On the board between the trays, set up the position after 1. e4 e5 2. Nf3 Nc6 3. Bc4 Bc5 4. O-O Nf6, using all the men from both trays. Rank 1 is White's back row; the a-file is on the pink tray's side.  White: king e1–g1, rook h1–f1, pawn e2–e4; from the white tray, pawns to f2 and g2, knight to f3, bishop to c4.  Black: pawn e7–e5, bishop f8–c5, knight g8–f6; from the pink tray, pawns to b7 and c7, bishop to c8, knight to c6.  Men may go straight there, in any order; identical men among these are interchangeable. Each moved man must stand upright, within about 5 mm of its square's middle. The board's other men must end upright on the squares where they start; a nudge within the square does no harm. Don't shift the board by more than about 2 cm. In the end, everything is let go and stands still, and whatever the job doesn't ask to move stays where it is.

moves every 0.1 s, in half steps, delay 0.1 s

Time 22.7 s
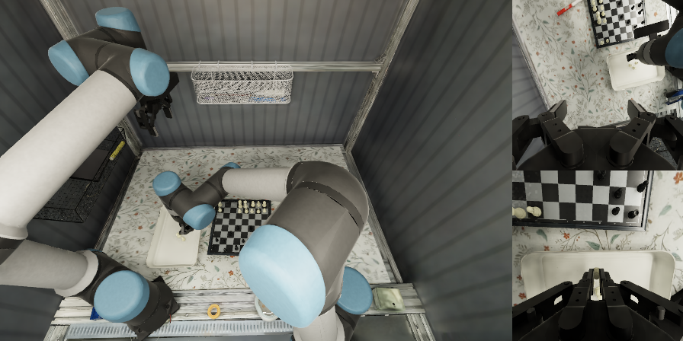C551 R434699343500600500502500400008 L424613389500600500477500403085

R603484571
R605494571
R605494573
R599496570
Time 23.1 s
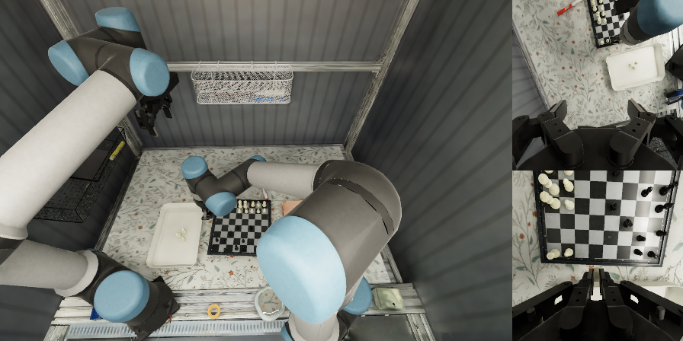C551 R454696357500600500502500400008 L424613389500600500477500403085

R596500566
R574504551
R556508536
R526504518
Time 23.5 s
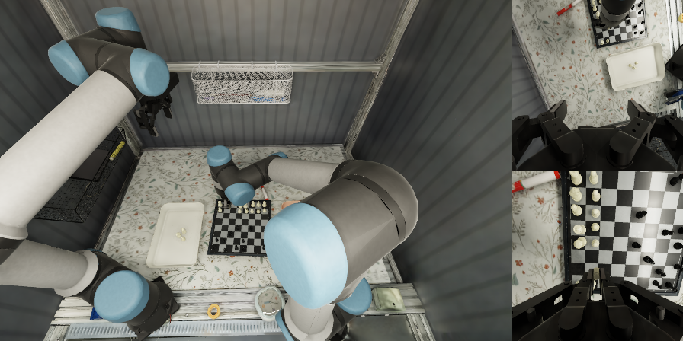C551 R470696367500600500502500400008 L424613389500600500477500403085

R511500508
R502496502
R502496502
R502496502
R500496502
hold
